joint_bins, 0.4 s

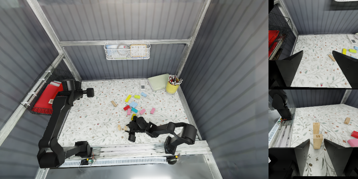R joints 57 86 17 37 -17 -10, 149 9 61, 21 84 -50, 97 -25 0, 40. L joints 0 70 76 -44 0 1, 355 307 307, 79 1 -61, 0 -100 -2, 86. Camera -129 -53 892, 63 -1 -78, -4 -100 -2

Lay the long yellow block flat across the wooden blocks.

125 99 122 104 128 129 118 128 128 128 128 128 128 255
